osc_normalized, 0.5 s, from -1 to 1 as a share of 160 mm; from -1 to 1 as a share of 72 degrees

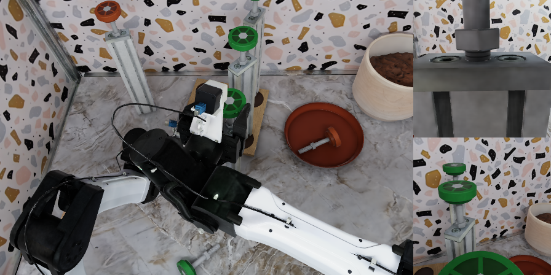R 349 9 381, 93 -37 -6, -37 -93 0, 58. L 352 7 249, 8 -98 16, -100 -8 0, 61. Camera 0 -10 853, 51 10 -85, 6 -100 -8

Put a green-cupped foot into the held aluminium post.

[0.005, -0.003, -0.007, -0.003, -0.001, -0.001, -0.90, 0.000, 0.000, 0.000, 0.000, 0.000, 0.000, 0.57]
